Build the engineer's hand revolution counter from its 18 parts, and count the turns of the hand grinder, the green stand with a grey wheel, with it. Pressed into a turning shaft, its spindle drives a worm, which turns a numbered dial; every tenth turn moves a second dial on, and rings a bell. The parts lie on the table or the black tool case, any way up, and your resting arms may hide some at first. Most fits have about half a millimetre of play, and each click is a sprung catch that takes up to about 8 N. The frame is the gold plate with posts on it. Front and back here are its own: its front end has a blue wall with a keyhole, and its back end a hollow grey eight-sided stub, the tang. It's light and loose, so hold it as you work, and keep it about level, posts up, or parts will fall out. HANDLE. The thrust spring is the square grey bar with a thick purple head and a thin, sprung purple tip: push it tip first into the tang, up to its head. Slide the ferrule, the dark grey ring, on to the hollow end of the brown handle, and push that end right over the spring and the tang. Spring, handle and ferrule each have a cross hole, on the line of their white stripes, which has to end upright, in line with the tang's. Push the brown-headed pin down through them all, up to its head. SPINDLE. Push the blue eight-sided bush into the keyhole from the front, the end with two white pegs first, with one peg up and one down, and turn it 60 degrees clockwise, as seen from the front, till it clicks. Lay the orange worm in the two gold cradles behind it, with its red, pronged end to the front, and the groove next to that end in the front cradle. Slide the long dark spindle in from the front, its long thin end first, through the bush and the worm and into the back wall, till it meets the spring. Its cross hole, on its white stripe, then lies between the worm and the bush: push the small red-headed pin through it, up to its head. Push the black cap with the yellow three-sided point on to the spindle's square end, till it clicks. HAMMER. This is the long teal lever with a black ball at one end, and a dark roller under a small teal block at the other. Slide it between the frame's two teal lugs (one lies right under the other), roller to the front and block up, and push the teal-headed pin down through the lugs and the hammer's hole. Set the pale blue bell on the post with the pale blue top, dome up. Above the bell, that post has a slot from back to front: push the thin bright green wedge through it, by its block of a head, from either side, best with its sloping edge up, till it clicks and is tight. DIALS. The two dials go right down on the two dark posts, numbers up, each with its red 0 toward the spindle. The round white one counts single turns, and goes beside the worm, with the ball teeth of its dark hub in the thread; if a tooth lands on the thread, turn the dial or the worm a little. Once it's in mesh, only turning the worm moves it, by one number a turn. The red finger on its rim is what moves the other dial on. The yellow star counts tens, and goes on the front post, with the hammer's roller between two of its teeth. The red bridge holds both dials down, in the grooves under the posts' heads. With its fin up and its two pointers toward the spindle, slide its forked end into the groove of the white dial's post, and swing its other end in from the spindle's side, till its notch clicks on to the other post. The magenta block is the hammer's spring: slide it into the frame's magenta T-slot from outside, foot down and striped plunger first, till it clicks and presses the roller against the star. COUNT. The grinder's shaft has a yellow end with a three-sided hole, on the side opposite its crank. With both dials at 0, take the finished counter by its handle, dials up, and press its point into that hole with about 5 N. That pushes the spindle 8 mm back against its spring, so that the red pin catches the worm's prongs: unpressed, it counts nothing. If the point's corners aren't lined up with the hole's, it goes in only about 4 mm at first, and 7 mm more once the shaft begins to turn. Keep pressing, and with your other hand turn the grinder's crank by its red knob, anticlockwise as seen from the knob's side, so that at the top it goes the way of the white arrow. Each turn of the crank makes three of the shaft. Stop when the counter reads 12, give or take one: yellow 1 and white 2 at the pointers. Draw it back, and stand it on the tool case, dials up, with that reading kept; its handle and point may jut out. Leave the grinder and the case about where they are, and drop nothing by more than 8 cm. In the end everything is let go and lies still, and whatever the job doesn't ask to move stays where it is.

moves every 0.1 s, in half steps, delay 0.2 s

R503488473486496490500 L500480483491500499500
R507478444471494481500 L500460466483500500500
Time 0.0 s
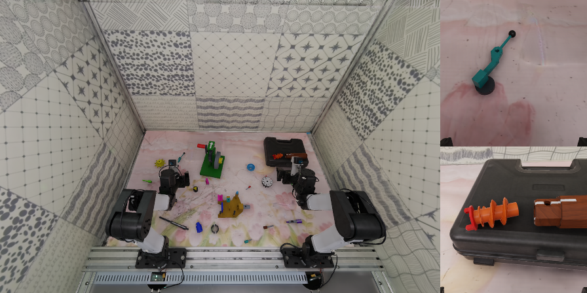C550 R596700379493540591600507505090 L452707377503550586600494500091

R511480417460480457486 L513434444474502495496
R513494405452468437486 L528424432469506491495
R517530393442458426482 L558458399445512485486
R522552383432452423489 L578498368420516481489
R521550376432442428483 L596524354401520482482
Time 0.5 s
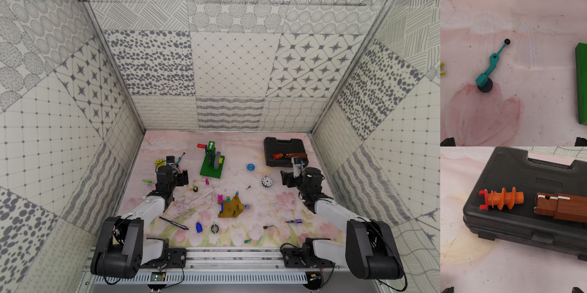C550 R597694369493553585598489515074 L455693370506555583600492499084

R522536378434436433488 L601530350393520483486
R520528377437426442482 L603528367391516490479
R516524374438420449488 L602528380389512495486
R513524371440414461488 L595526406396508501487
R507520371443410473494 L585522425404504507494
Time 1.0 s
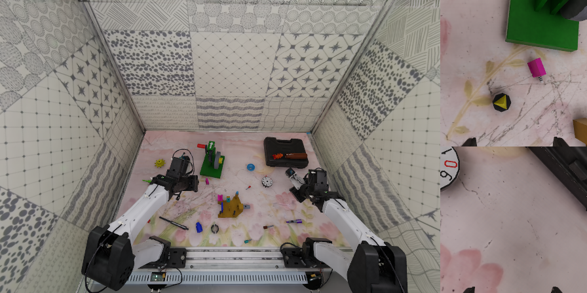C550 R602699350497582557575464556046 L477691352523587544597479491053

R503514385449418485500 L571516445416502510500
R497508403457426493500 L563512457426502513500
R493506419466436500500 L554510467433500515500
R494506427470444505500 L548510473438500517500
R494504434473452508500 L538508477444500517500
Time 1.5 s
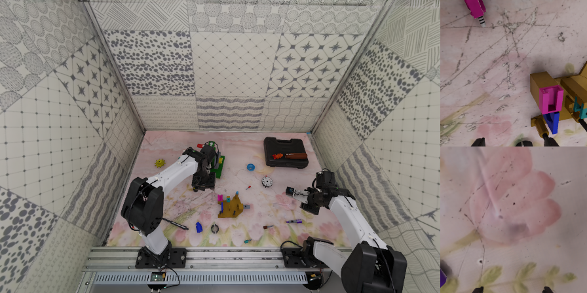C550 R606702332494596527536477590037 L496696347520598494598480496044

R492500441476454511500 L530508478449500517500
R490498446479458512500 L527506486457500516500
R491496448482462513500 L529506493463500514500
R490498452482468513500 L516502485470500511500
R491496454482472513500 L501498474476500509500
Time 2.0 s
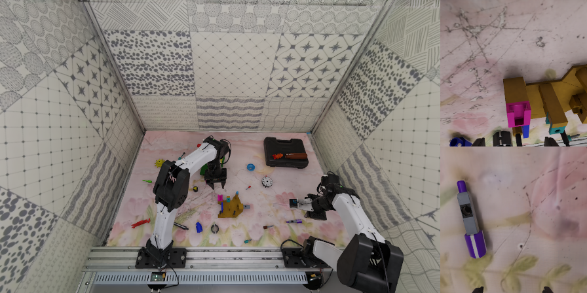C550 R608705323488599511511490599037 L506700351513595471599486499044

R489494466485480512500 L488492464480498510500
R488490475491486510500 L490488469484498508500
R487490482493492509500 L493490475487500505500
R488490485495496508500 L495490476487500505500
R488490485495498508500 L497494480489500504500
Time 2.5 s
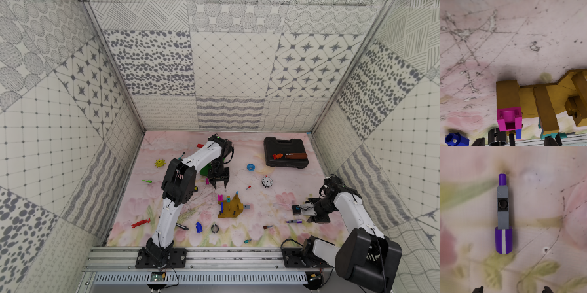C550 R609706318485599503498497600037 L508701351510593465599489500044

R488490485495500508500 L496498484491500504500
R489490487494500507500 L496502491494500502500
R492494490496500506500 L497502497
R495496493
R497500497
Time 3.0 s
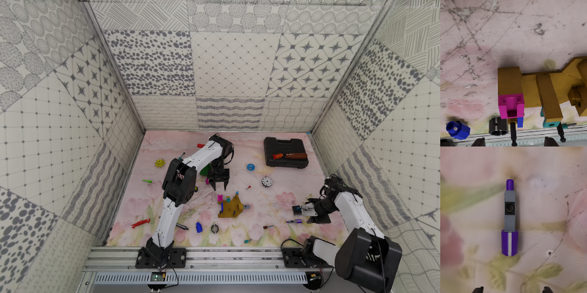C550 R608705317482598501497498600037 L507700348508591460600491500044

hold
hold
hold
R490512502500500483500 L500520496490500508500
R482524503498502467500 L499538487483500517500
R479542502499502458500 L500552478481500518500
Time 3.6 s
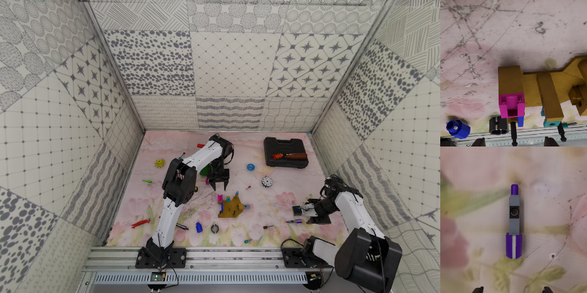C550 R607704316481598500496499600037 L507700348508591459600491500044

R494552500499512458500 L498550471484500515500
R510546505504518464500 L497534480495500508500
R519540510505518474500 L497526486
R519538512506514483500 L498522490
R516536509504510488500 L501520491
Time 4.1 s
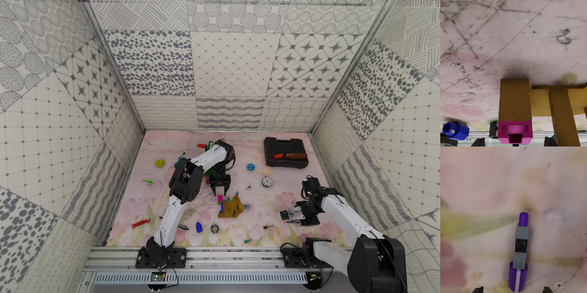C550 R601710316498600497491503600037 L507708344501587450600499501044

R513532506505506490500 L502514493
R513526506505504492500 L503508497
R510524505503504492500 L503506497
R510526503504502494500 L502506495
R510528503502502495500 L501508491
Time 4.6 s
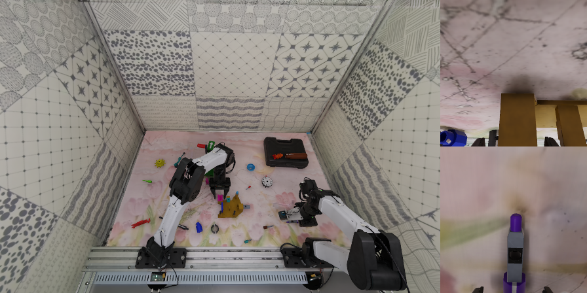C550 R602715316502600498496502600037 L507712343500586449600501501044

R511526500502502493500 L502504493
R510520503502502493500 L503498497
R510514503504502494500 L503494501
R509510501502502495500 L502492499
R508510499502502493500 L502490499
